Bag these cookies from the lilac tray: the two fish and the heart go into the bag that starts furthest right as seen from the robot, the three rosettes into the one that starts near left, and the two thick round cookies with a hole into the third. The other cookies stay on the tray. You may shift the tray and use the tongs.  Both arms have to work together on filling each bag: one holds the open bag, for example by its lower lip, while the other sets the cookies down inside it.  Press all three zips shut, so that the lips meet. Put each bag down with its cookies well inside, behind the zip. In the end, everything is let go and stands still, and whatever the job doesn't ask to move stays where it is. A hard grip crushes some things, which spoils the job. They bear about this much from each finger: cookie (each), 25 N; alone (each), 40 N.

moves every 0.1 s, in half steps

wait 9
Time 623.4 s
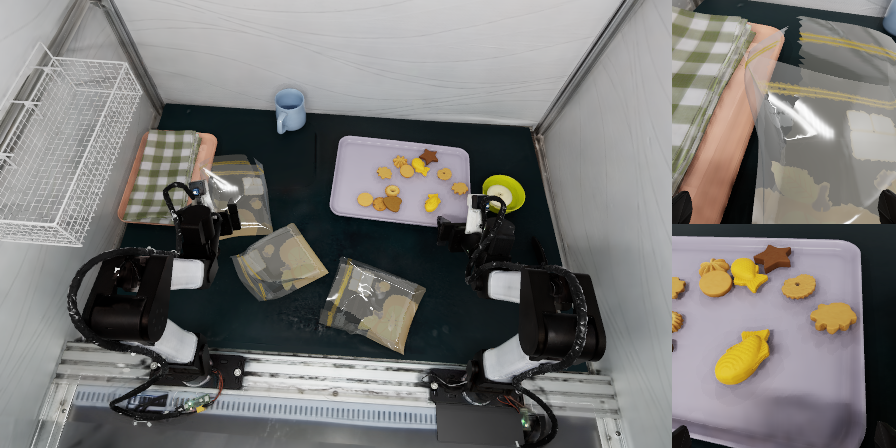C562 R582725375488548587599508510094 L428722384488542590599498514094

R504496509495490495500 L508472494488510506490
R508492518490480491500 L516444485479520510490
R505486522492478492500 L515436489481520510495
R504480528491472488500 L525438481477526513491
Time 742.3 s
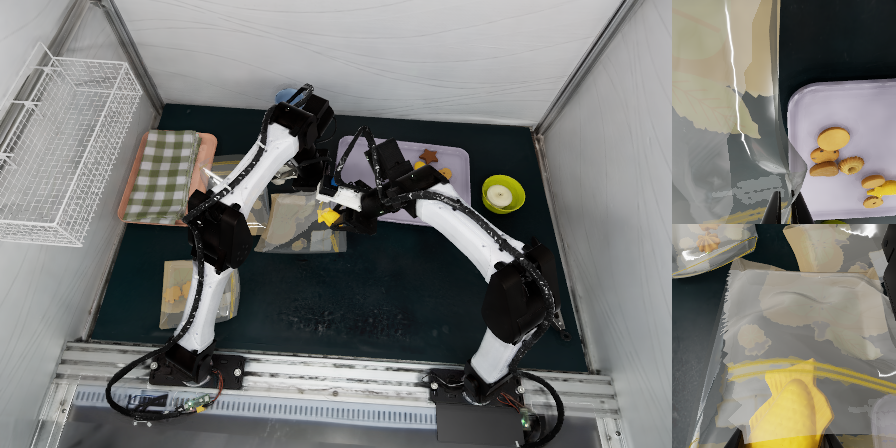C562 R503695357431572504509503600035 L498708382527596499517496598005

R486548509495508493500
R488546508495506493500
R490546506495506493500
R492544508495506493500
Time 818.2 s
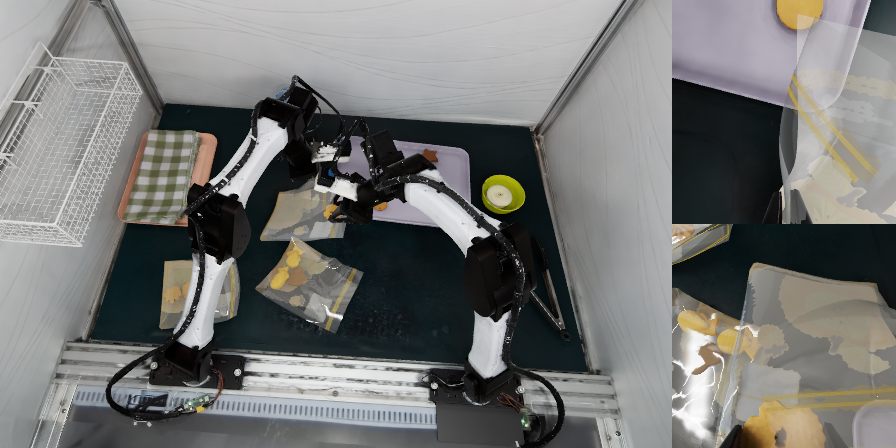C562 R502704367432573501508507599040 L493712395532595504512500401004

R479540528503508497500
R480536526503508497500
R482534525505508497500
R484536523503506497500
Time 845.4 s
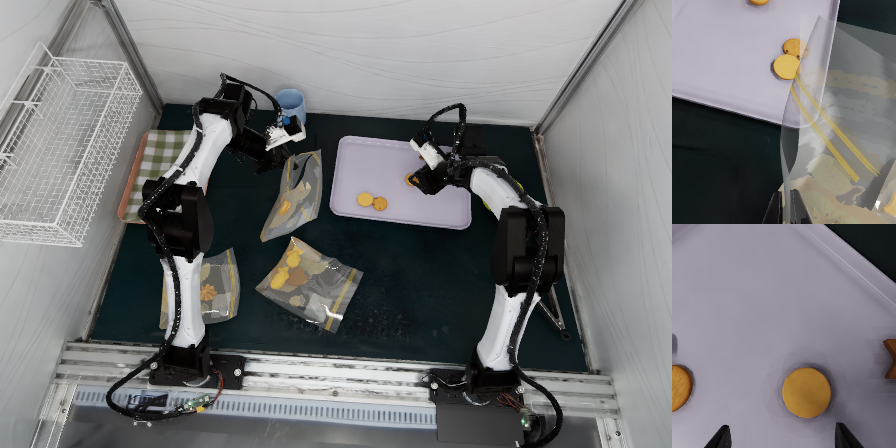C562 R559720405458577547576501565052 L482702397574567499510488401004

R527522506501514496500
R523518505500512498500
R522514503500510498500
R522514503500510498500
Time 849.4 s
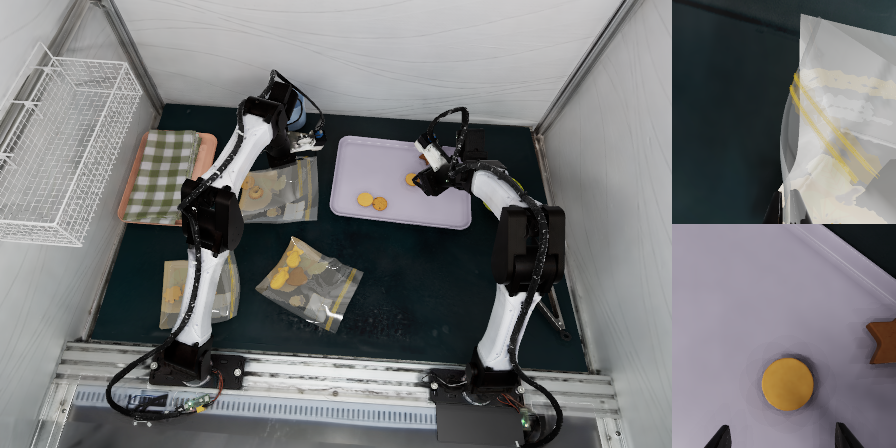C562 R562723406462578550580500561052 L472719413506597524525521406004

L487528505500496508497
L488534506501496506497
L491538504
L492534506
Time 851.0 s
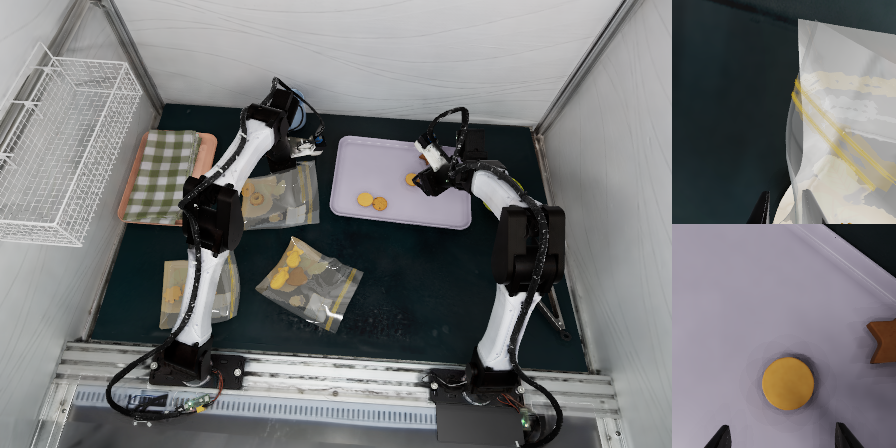C562 R562723406462578550580500561052 L471725413503597524526522406016

hold
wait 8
L498476491
L497454485
L495418478500500498493
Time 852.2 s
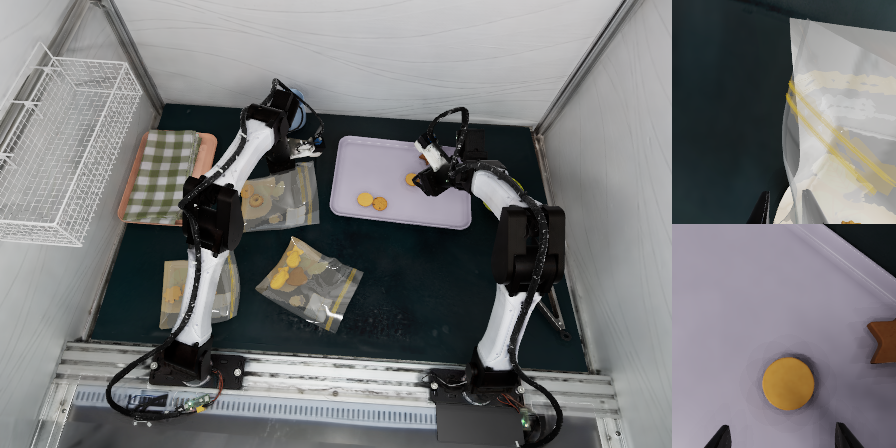C562 R562723406462578550579500561052 L470724412502598521526520406014

L497380479504502493493
L513390460497502493494
L529418435489504495500
L531460427480504498500
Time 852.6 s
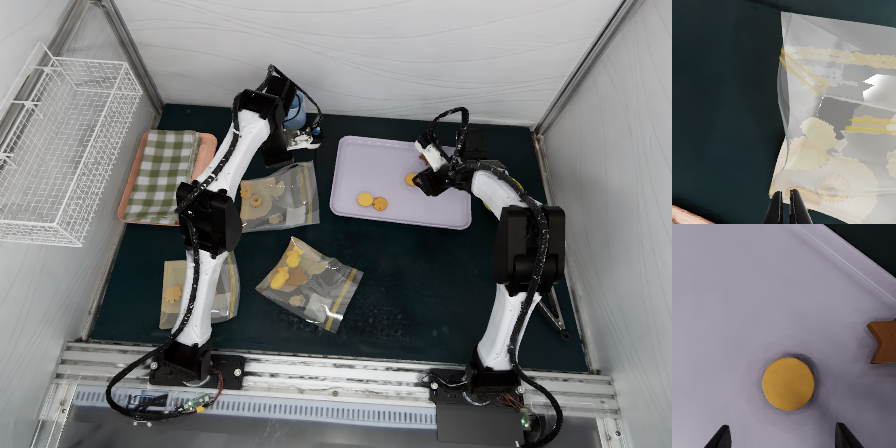C562 R562723406462578550579500561052 L470712408502598521527520406004

L539494421476504499496
L542508425476504499500
L531530445482502498500
L522542468491500496500
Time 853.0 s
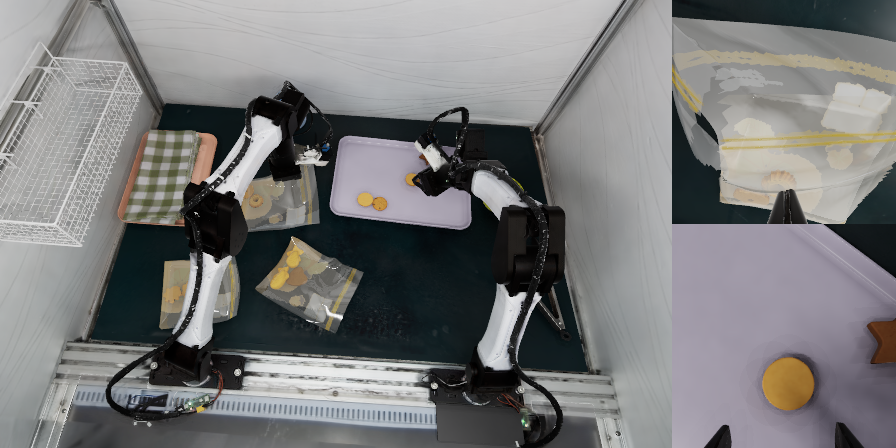C562 R562723406462578550579500561052 L474717395498600506524506403000

L515552489500500492500
L518552510509500490500
L522536521513500489500
L525520526515500489500
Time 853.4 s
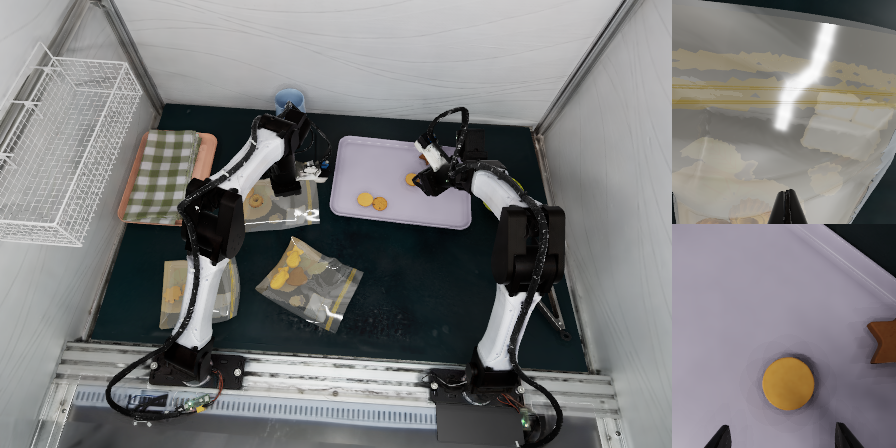C562 R562723406462578550579500561052 L473728392497600502525502403000

L523504526513500489500
L521500523513502489500
L522500521510502490500
L520500519508502492500
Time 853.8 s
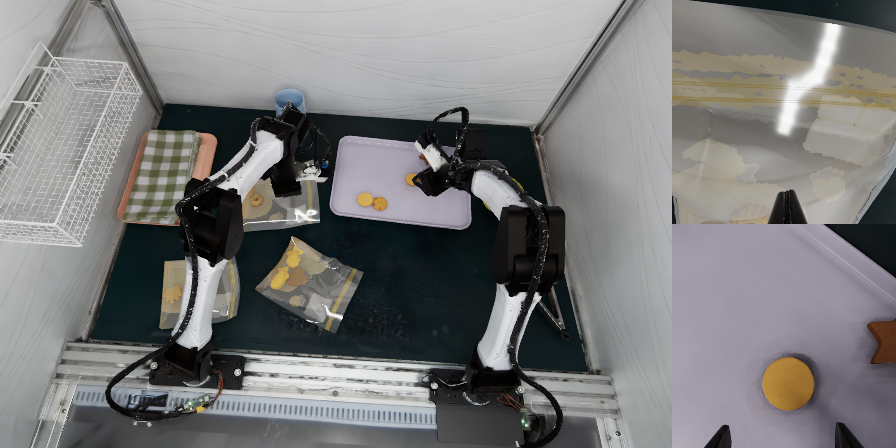C562 R562723406462578550579500561052 L473728393498600504525504403000

L520468519508502492500
L520434519508502492500
L519404517506502491534
L517394508504502493534
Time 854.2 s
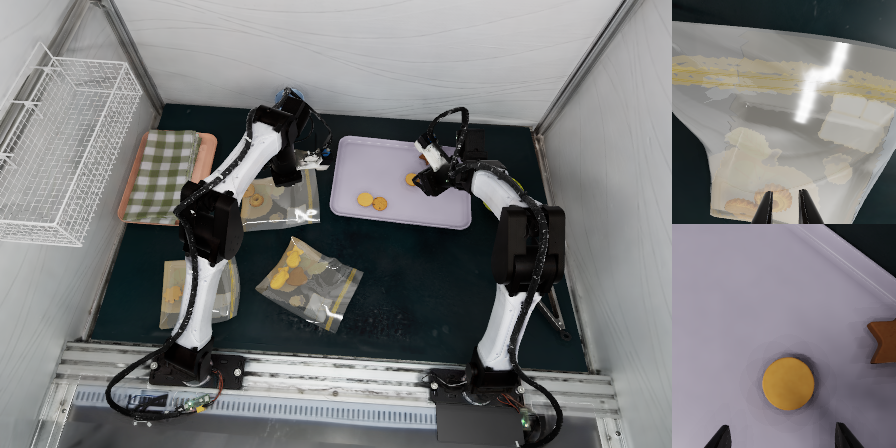C562 R562723406462578550579500561052 L475716397501599512526511404023

L510440494495502497521
L504492480485502501500
L503530478481502502500
L505536485483502502500
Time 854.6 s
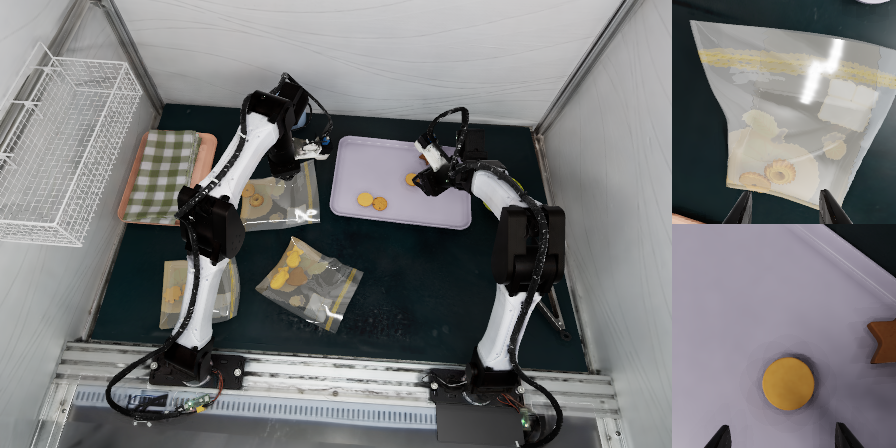C562 R562723406462578550579500561052 L475709396501599511526510404034

L510524494490502498500
L511516496495502497500
L510510500
L510506500
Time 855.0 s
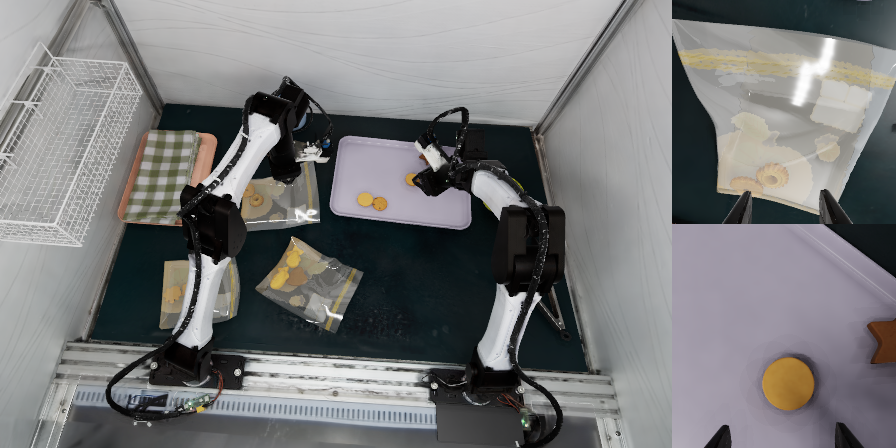C562 R562723406462578550579500561052 L475711395501600508526507404034

L508506502
L506504501
L503500503
L503498503
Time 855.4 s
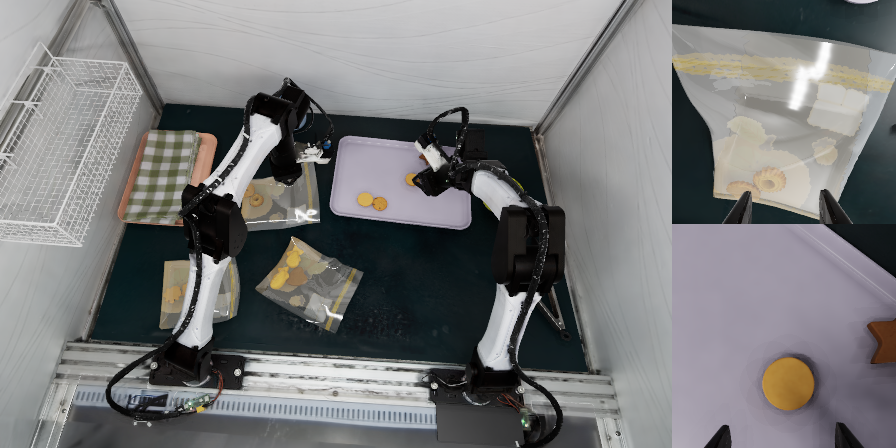C562 R562723406462578550579500561052 L476712395502600507525506403034

L503498505
L501498504
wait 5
R493524515
R485550529
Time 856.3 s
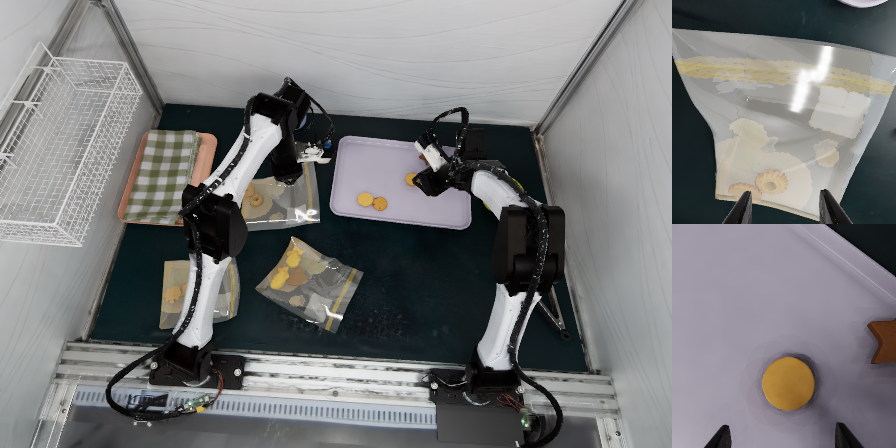C562 R562725406462578549579501561052 L476712395502600508525507403034

R481570541
R482560543
R480532543508500500500
R484498544515500499500
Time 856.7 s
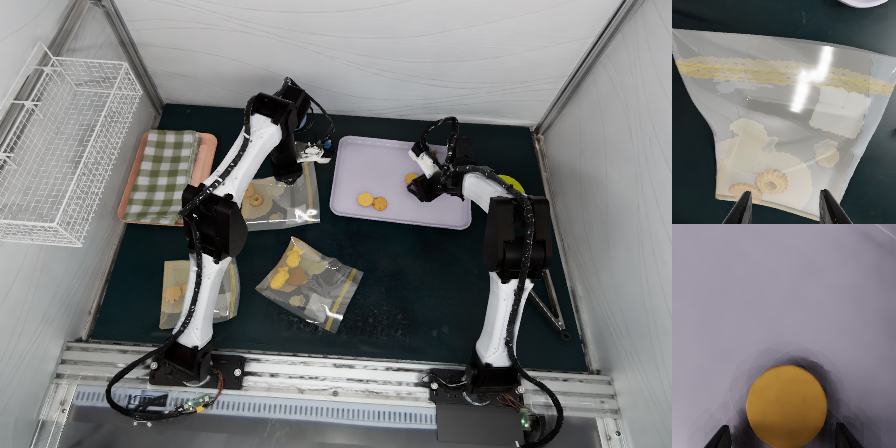C562 R561736409461580547579503561052 L476712395502600508525507404034

R488498534511500498500
R492496525509502498495
R493494521507502497495
R494494519507502497495
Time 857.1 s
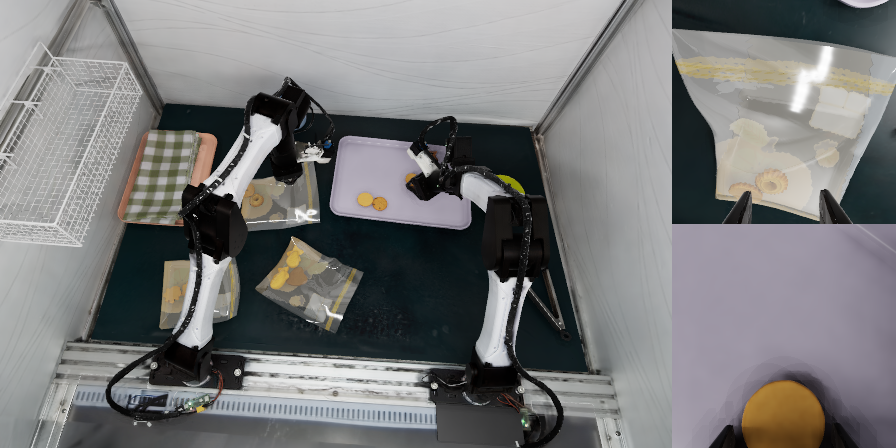C562 R560736410461579548579502561048 L476712395502600508525507404034

R494494519507502497495
R496494520507502497495
R498494518
R499494514
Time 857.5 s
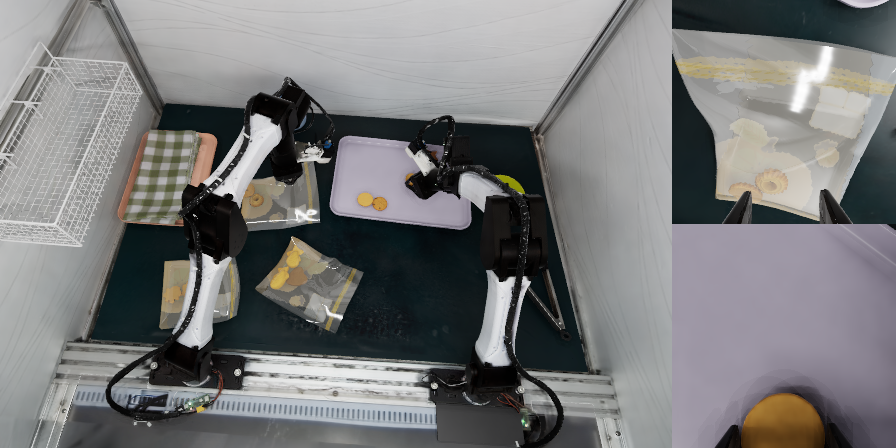C562 R559736412462578549579500561043 L476712395502600508525507404034

R502496509
R501498504
R500502500
R500504500
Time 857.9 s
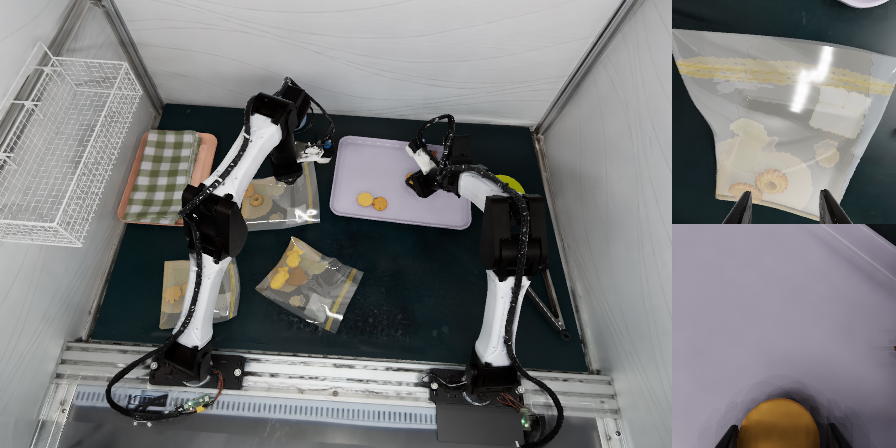C562 R560736413462578550580499560043 L476712395502600508525507404034

R500504500498500500495
R500504498498500502495
R500504498498500502495
R499504496498500502495
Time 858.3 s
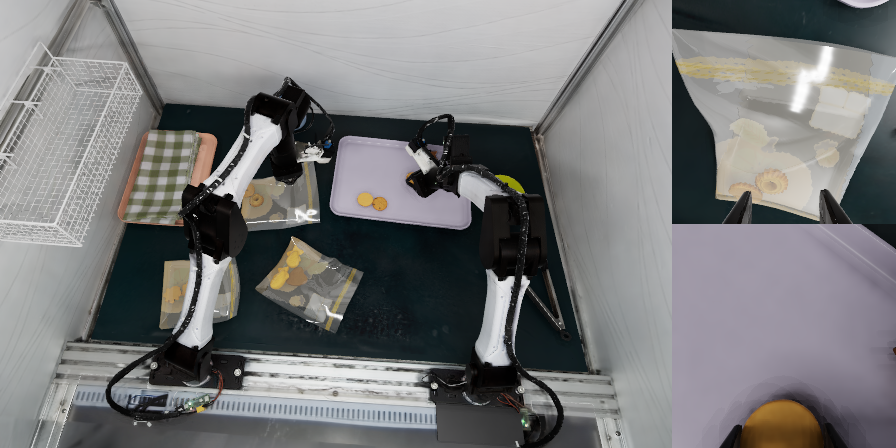C562 R560736413462578551580499560039 L476712395502600508525507404034

R499504496498498502495
R499502496498498500495
R499502496498498500507
R499502496
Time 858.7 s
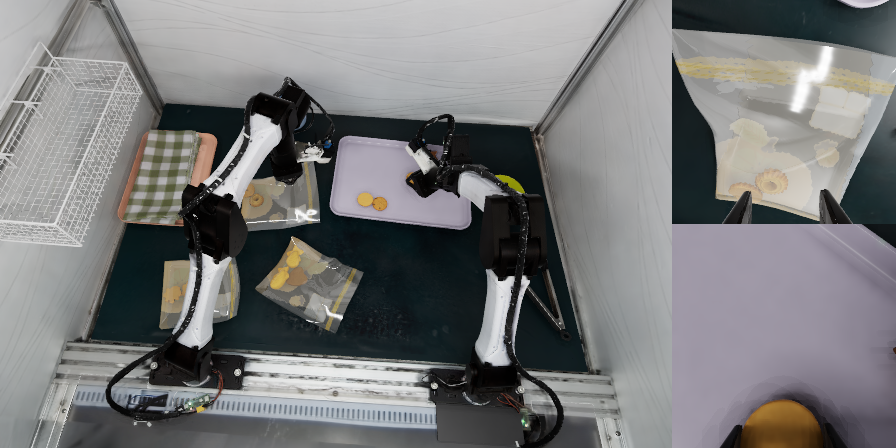C562 R560736413462578551580499560039 L476712395502600508525507404034

R499502496
R499502496
R499502496
R499492496
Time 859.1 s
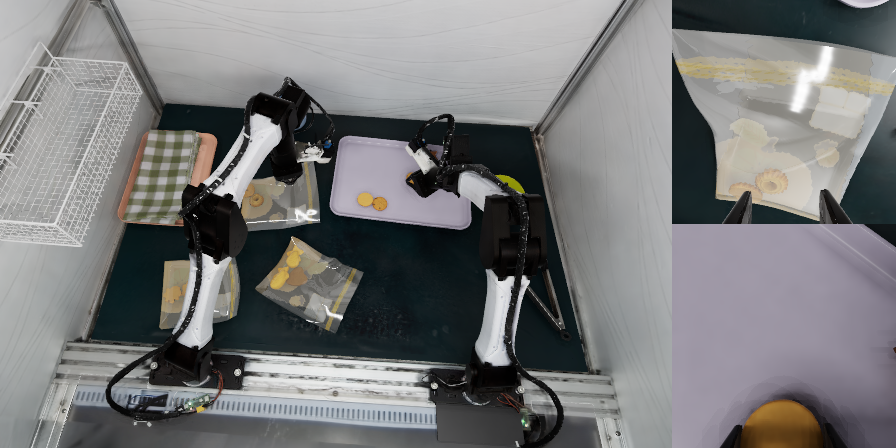C562 R560736413462578550580500560039 L476712395502600508525507404034

R499482496
R495480515
R488476534
R485484548
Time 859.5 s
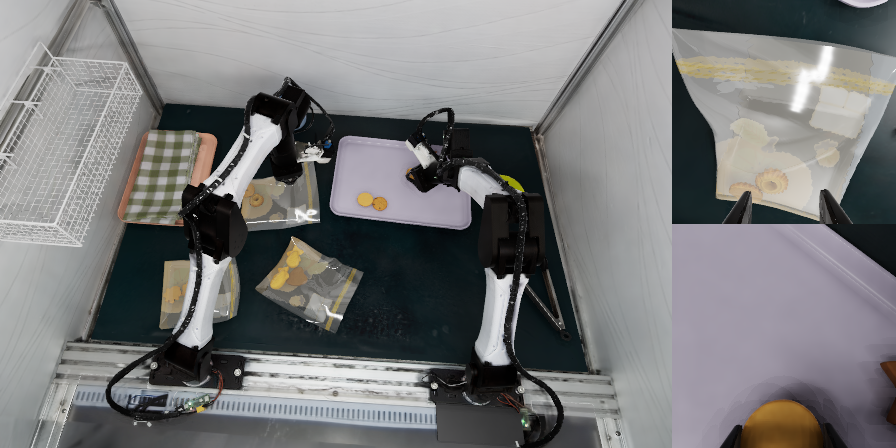C562 R559733417462578551580499560039 L476712396502600508525507404034

R482504541
R488522518
R493528503
R499518496
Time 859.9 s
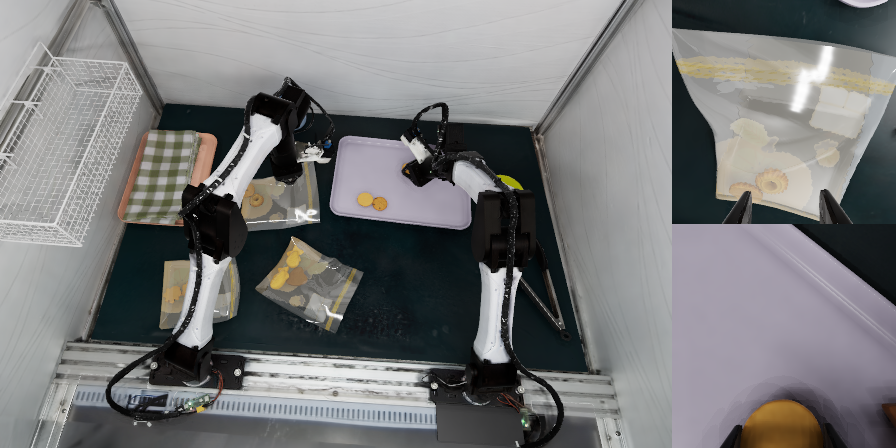C562 R557735420462578549579500561039 L476712396502600508525507404034

R500504498
R500500500502502500519
R500500500502502500519
R500500500502502500511
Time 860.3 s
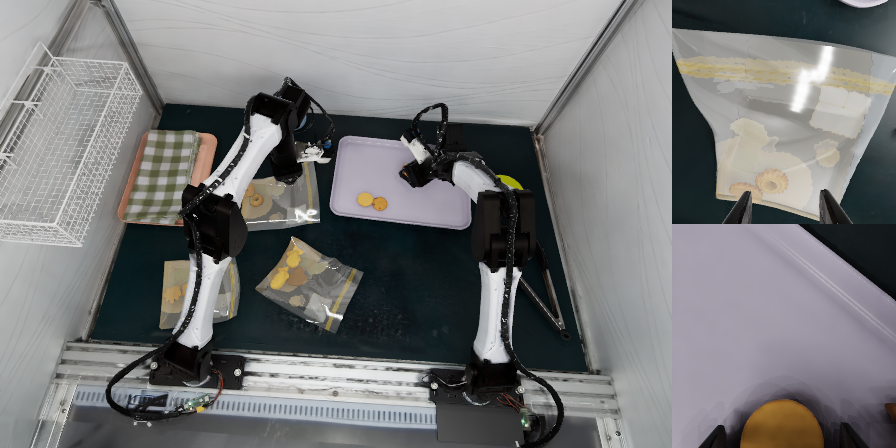C562 R557736420462578549579500561057 L476712396502600508525507404034

hold
hold
hold
hold
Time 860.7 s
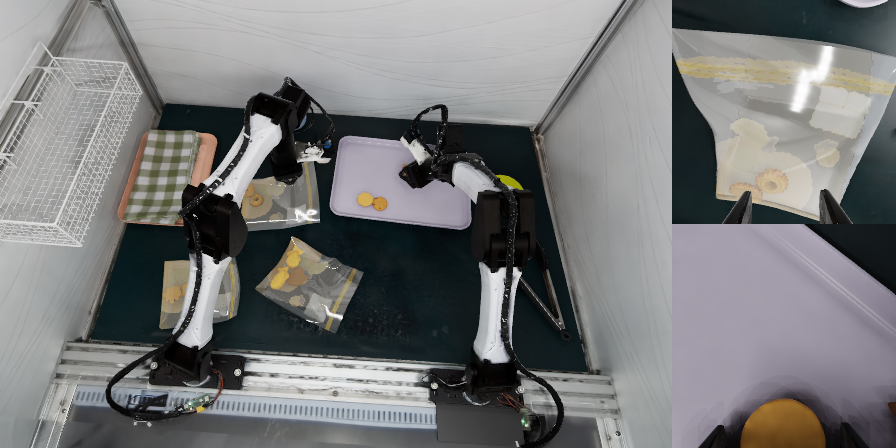C562 R557736420462578549579500561057 L476712396502600508525507404034

R500494502
R503464497
R506436491
R510406463
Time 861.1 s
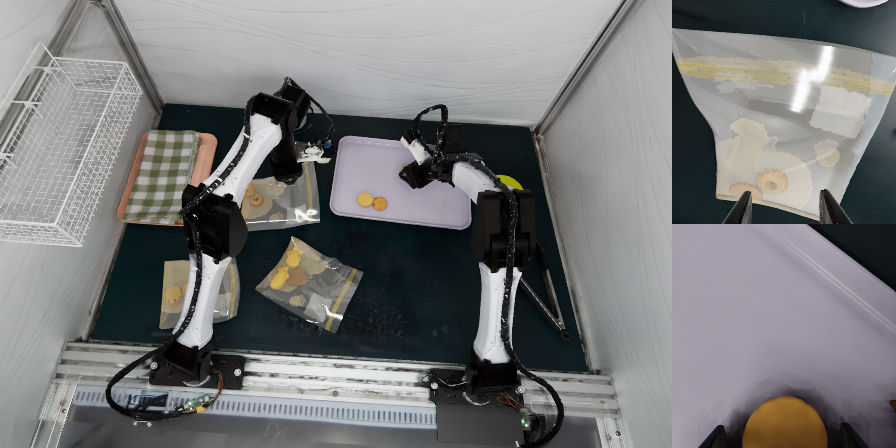C562 R557736420462578549579501561057 L476712396502600508525507404034

R514378440
R518362412
R521366400
R517412426
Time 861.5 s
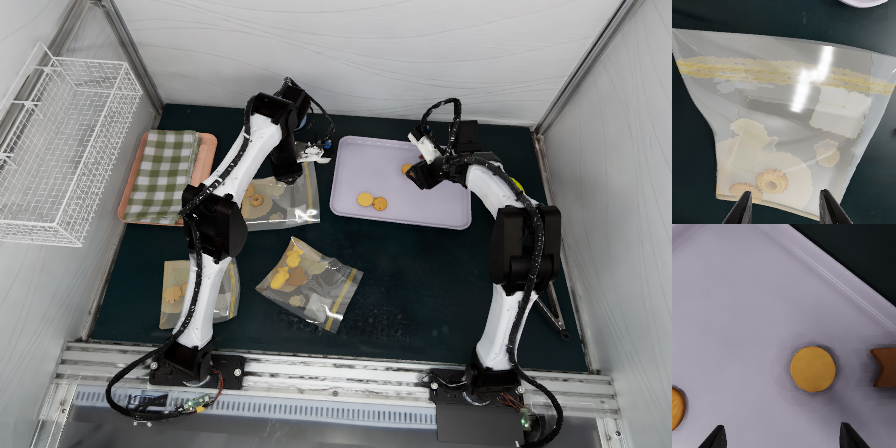C562 R558718408462577550579500561057 L476712396502600508525507404034

R511458459
R508494483
R509510488492500500500
R509506490494500499500
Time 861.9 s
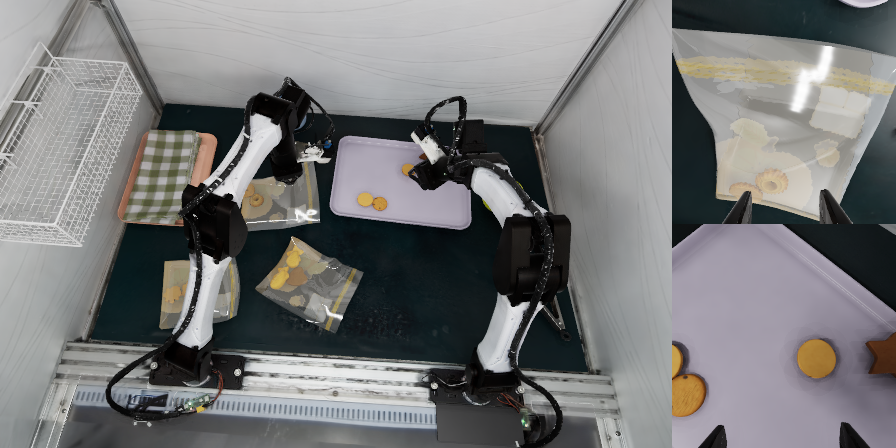C562 R558713404462577551579499561057 L476712396502600508525507404034

R508504492
R508502494
R507500497
R504498499
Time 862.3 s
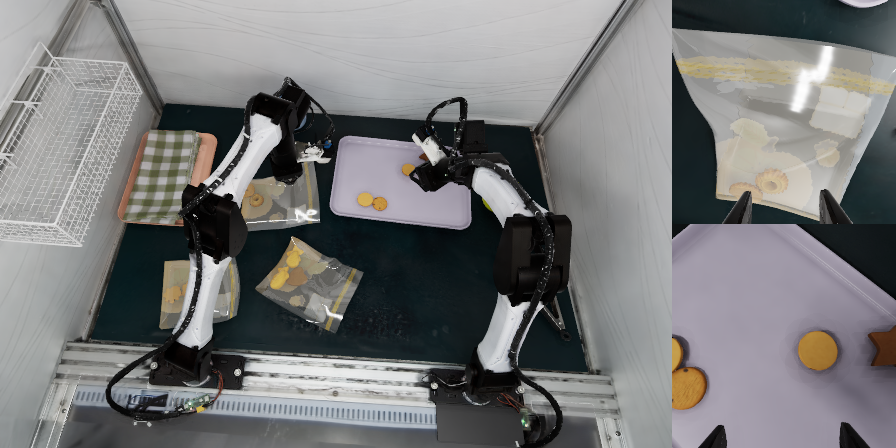C562 R559713403462578550580500560057 L476712396502600508525507404034

hold
hold
R500496502
R500496502
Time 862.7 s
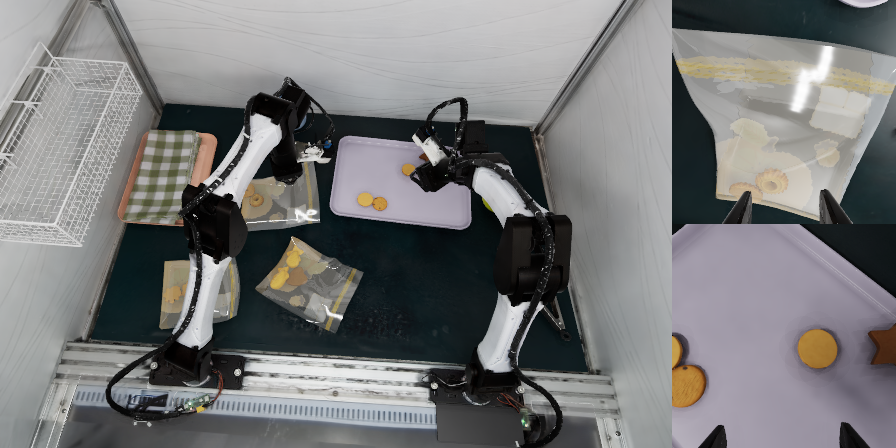C562 R559713403462578550579500561057 L476712396502600508525507404034

R500496502
R500496502
R500496502
R500496502
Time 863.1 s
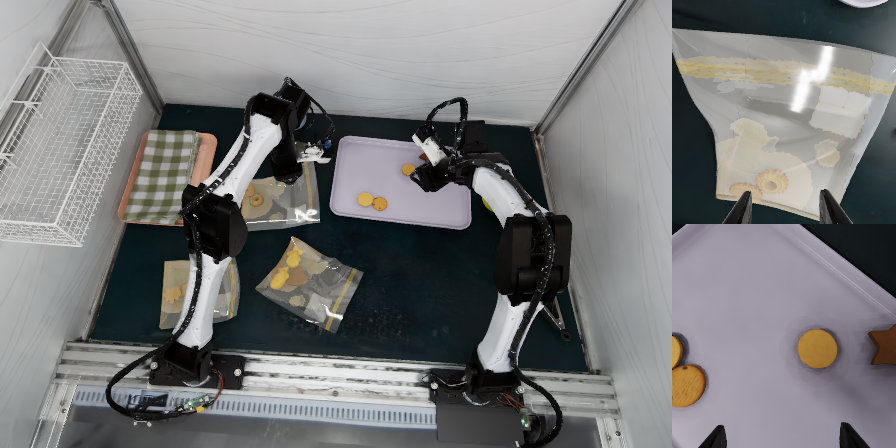C562 R559713403462578550579500561057 L476712396502600508525507404034

hold
hold
hold
hold
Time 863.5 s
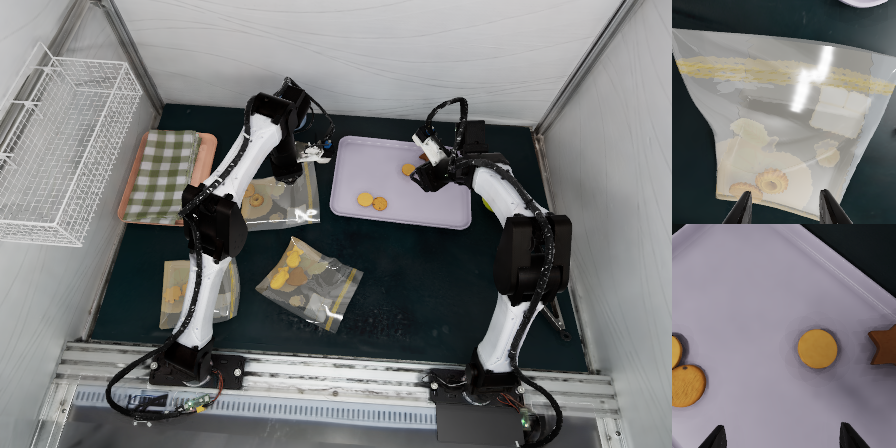C562 R559713403462578550579500561057 L476712396502600508525507404034

hold
hold
hold
hold
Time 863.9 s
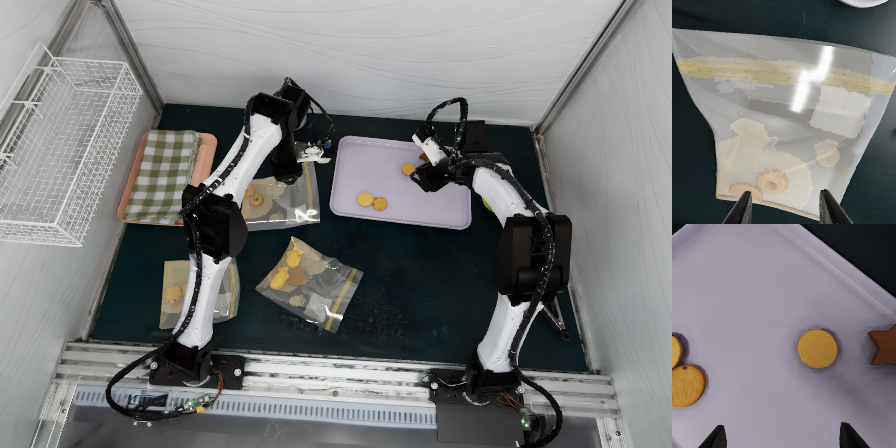C562 R559713403462578550579500561057 L476712396502600508525507404034

done
